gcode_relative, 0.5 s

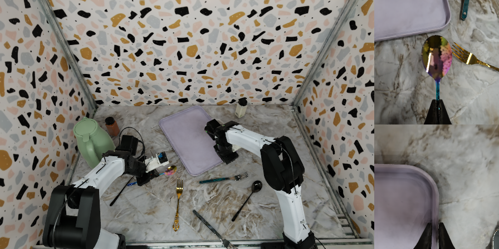R 382 -132 19, 12 -23 -97, -88 -47 1, 8. L 280 184 76, 17 -54 -83, -95 -32 2, 4. Camera -111 68 875, 64 -2 -77, -2 -100 0

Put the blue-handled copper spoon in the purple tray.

T1 G91 G1 X97.2 Y-47.1 Z0.5 A1.0 B0.7 C29.2 S0.0
T2 G91 G1 X0.0 Y0.0 Z0.0 A0.0 B0.0 C0.0 S0.0
